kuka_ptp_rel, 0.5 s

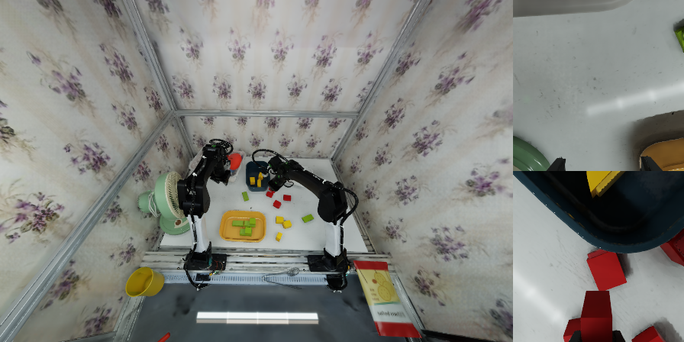R joints 32 119 103 -61 -3 -12, 372 -42 110, 18 19 -96, 72 -69 0, 15. L joints -8 116 111 -86 1 10, 374 256 155, -1 -1 -100, -28 -96 1, 43. Camera -148 66 854, 66 -1 -75, 1 -100 2

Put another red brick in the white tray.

R: PTP_REL {A1 -7.33, A2 4.45, A3 8.93, A4 -5.01, A5 2.66, A6 9.78}
R: GRIP(0.0)
L: GRIP(42.6)
